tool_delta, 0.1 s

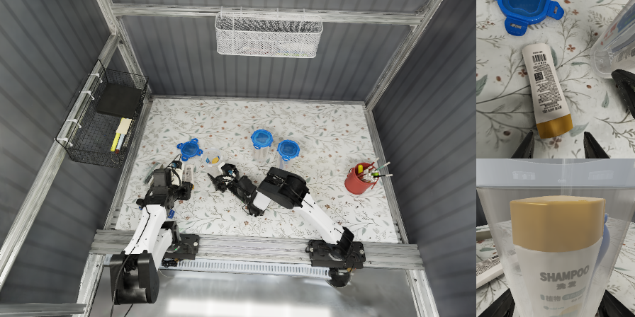R -103 959 504, -71 2 70, 70 -1 71, 71. L -224 942 422, 23 76 60, 97 -16 -16, 46. Camera 1001, -1 86 50, 100 1 0

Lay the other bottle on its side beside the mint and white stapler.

R500500500500500500459 L534514458500479510501
